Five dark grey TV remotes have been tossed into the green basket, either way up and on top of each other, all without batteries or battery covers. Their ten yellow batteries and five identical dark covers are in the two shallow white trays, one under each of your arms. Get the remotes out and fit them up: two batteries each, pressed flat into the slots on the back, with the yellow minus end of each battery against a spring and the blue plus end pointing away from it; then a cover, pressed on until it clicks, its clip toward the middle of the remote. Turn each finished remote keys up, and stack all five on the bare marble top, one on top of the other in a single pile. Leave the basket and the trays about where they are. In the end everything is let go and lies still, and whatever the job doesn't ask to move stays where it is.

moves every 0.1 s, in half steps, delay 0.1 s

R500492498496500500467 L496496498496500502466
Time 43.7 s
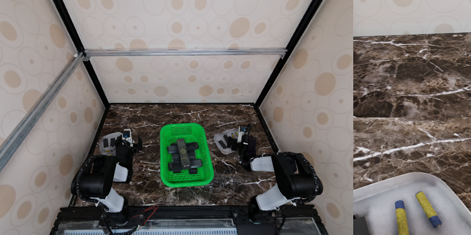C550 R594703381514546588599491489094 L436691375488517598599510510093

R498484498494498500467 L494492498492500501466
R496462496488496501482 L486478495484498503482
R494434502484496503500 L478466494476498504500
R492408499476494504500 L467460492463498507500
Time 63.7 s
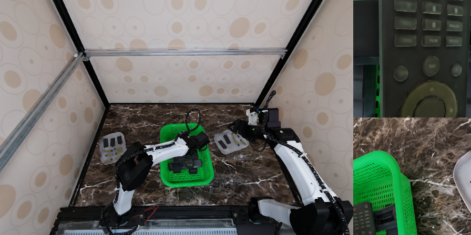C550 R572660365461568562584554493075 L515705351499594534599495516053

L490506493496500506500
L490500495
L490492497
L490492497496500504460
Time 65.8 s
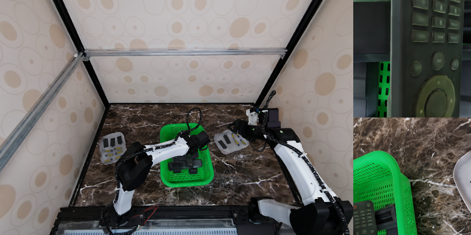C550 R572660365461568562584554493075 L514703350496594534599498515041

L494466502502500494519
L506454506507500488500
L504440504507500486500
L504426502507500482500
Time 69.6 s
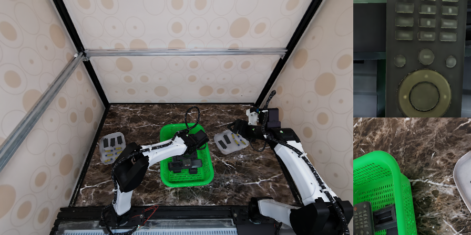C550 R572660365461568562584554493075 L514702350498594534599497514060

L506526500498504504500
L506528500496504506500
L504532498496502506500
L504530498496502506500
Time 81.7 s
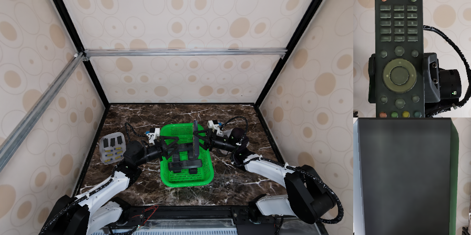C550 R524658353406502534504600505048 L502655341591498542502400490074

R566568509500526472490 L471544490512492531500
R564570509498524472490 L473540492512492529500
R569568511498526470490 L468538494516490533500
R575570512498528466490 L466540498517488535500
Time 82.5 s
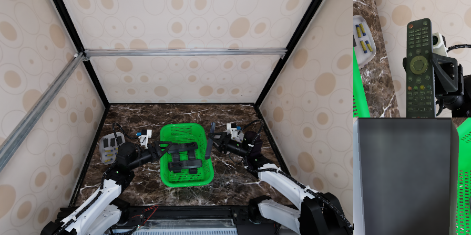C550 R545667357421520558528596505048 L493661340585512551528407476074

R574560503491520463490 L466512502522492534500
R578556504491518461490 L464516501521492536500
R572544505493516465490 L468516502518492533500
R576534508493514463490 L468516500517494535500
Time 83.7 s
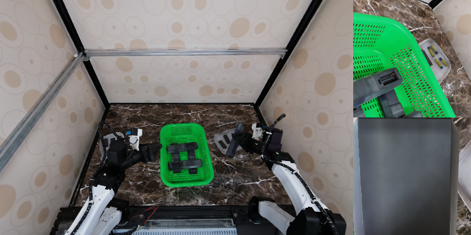C550 R581676363460556572569571484048 L477663343569532566567438460074

R572540501478504466490 L468514494513502537500
R576546500475502464490 L466516494511502539500
R568542499476500468490 L470512494509502535500
R568548499474500468490 L468512494509504535500
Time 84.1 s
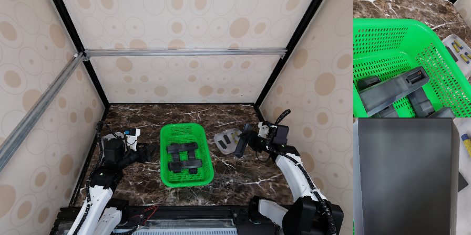C550 R593679365473567569579557475048 L472664344562537569576452456074

R568558497470498468490 L466514494509506537500
R560558496472498472490 L471512492508506533500
R562566497470498472490 L477510490508508531500
R561572494468496470490 L477512490506508532500
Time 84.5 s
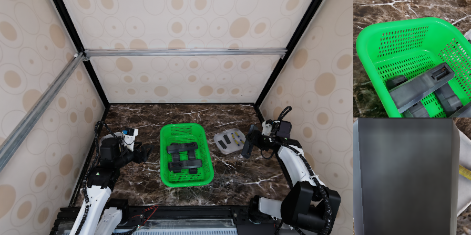C550 R603685366484577562586542469048 L467664344557542571582466454074

R556570498470496474490 L477514492504508528500
R560574496468496474490 L475512492504508530500
R562576497466494473490 L475514492502508530500
R558570496468494476490 L481512491502510528500
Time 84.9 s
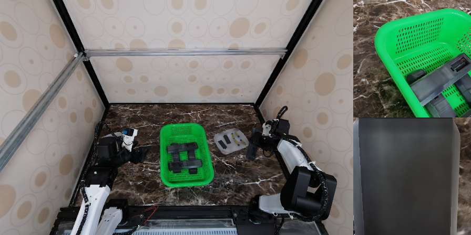C550 R612694367495586551590525466048 L463665344552547571585479452074

R559574494464492477490 L481512491502510526500
R561578492461492479490 L479514490500508526500
R553572492465492483490 L483512491500508522500
R543574487467492488490 L485510491499508520500
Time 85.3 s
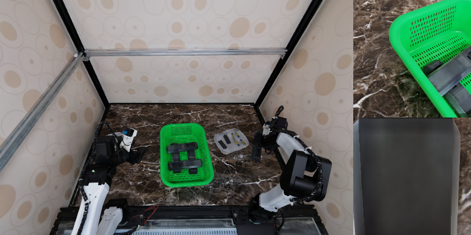C550 R621703370504592538593510466048 L459666344548551571586490450074

R531570482471492492490 L487508491499508518500
R527564484474494494490 L489508491499508516500
R517550483478496496490 L495508490497506512500
R511546483484496499490 L497508490497506510500
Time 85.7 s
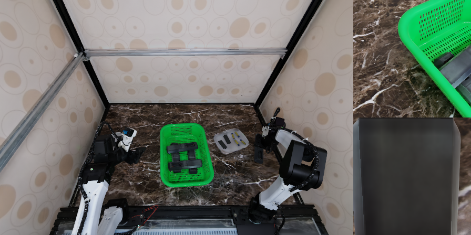C550 R625710369507595529595503467048 L457666345546553571585497448074

R507542486488496499490 L497506490497506508500
R505546486490498501490 L497504492497504508500
R503550486488498501490 L499504492498504506500
R499546482488500503490 L501504490496504506500
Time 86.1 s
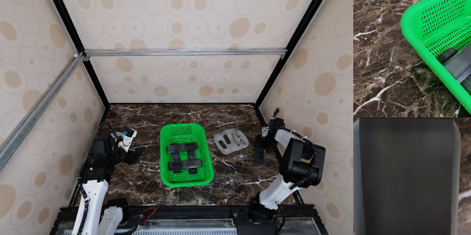C550 R626712370509595530595501468048 L456666345545554571585499447074

R498550478488500503490 L501504490496504504500
R496550476488500505490 L499504492496504504500
R494554473486500505490 L498504494
R494554471486500505490 L498504494498502504500
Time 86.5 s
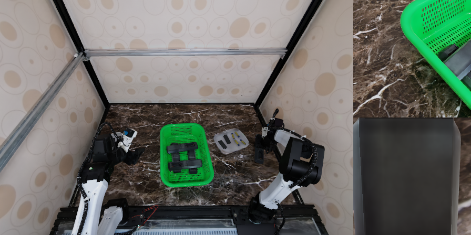C550 R627714371509595530595501468048 L456667344544556570584501446074

R494552471486500505490 L500502496
R494546471486500505490 L500500496
R494542471486498505490
R492540471486498505490
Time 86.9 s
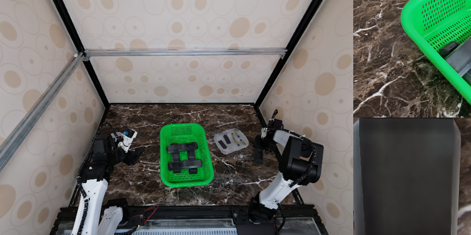C550 R627715371510595530595501468048 L456667344544557570584501446074

R492540471486500505490
R492540469486500505490
R494536471488500505490
R495522480492500503490
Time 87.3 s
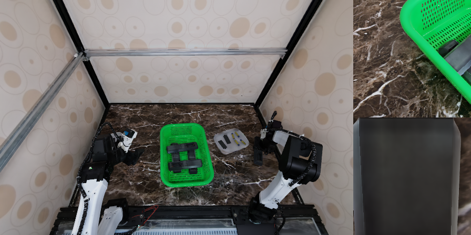C550 R626719368508596526595501469048 L456667343544557569584501445074

R499508492
hold
hold
R498500500498500502519
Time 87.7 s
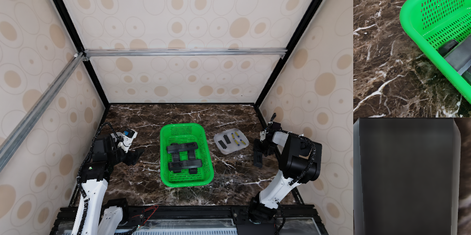C550 R626720368508597525595501468048 L456667343544557569584501445074

R498500500498500502519
R498500500498500502518
hold
hold
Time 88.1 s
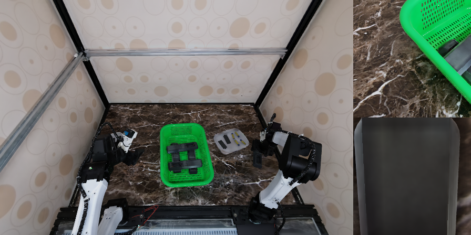C550 R626720367507597524595501468066 L456667343544557569584501445074

R500496504
R502496504
R502484502
R500474502
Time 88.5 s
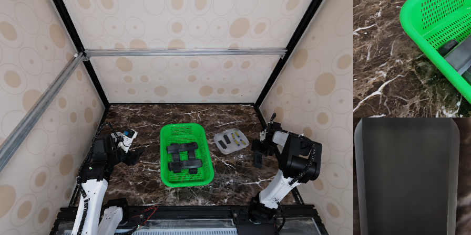C550 R626720367507597523595501468066 L456667343544557569584501445074

R500470500
R500468500
R500456498
R500442500
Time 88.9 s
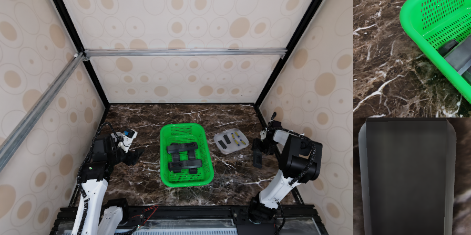C550 R626718367506598521595501468066 L456667343544557569584501445074

R500424502506498496500
R498414502508498497500
R484420503506488496500
R472430504504480496500
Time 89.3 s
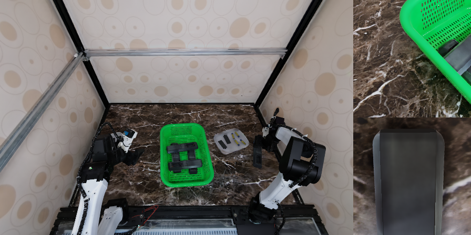C550 R627708368507597524595500469066 L456667343544557569584501445074

R453450509502468498500
R437460513502456498500
R426466519504448498460
R422468524506444498460
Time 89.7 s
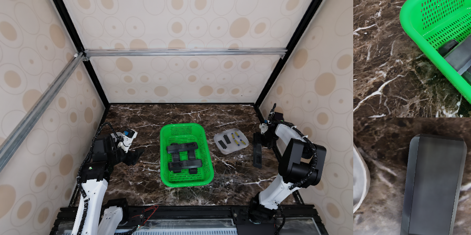C550 R620704370504597523599499486048 L456667343544557569584501445074

R422466526508444499474
R424466528508444501495
R444472520508458501500
R451480516508464503500
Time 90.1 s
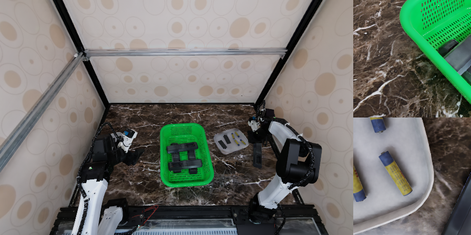C550 R609701374499597526599498513023 L456667343544557569584501445074

R455490513504468502500
R453490513504468502500
R461492513504474502500
R469500510504478502500
